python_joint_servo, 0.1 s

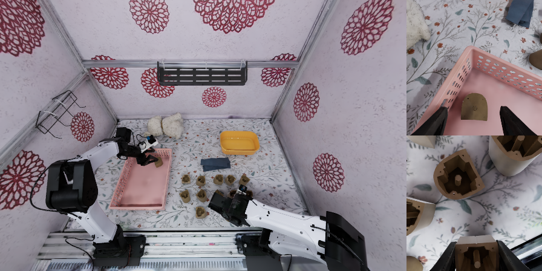R joints 61 70 37 -55 15 91, 125 -171 49, 26 -10 -96, -50 -86 -5, 44. L joints 4 107 72 -38 40 60, 399 223 95, 28 -63 -73, -90 -44 3, 62. Camera -52 -41 799, 64 -1 -77, -1 -100 0
right.servo_j([1.058, 1.217, 0.647, -0.962, 0.258, 1.595])
right.gripper.move(0.044)
left.servo_j([0.069, 1.867, 1.264, -0.663, 0.699, 1.043])
left.gripper.move(0.062)

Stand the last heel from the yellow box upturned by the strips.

right.servo_j([1.045, 1.255, 0.617, -0.968, 0.329, 1.607])
right.gripper.move(0.030)
left.servo_j([0.065, 1.892, 1.234, -0.620, 0.722, 1.090])
left.gripper.move(0.061)
